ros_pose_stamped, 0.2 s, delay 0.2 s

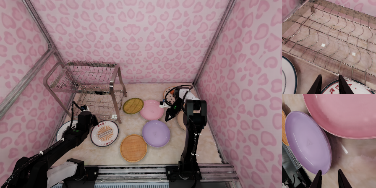R 325 -248 67, -37 45 -81, 58 -57 -58, 25. L 322 284 110, 79 14 -60, 26 -96 13, 30. Camera -122 -60 890, 64 0 -77, -1 -100 -1
right_pose: {position: {x: 0.3245, y: -0.2481, z: 0.0671}, orientation: {x: -0.881, y: -0.359, z: 0.089, w: 0.294}}
right_gripper: {position: 0.0254}
left_pose: {position: {x: 0.3218, y: 0.2841, z: 0.1104}, orientation: {x: -0.882, y: -0.147, z: -0.448, w: 0.003}}
left_gripper: {position: 0.0304}

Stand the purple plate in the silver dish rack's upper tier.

right_pose: {position: {x: 0.3191, y: -0.2467, z: 0.0533}, orientation: {x: -0.880, y: -0.359, z: 0.097, w: 0.297}}
right_gripper: {position: 0.0260}
left_pose: {position: {x: 0.3218, y: 0.2841, z: 0.1106}, orientation: {x: -0.882, y: -0.146, z: -0.448, w: 0.003}}
left_gripper: {position: 0.0296}
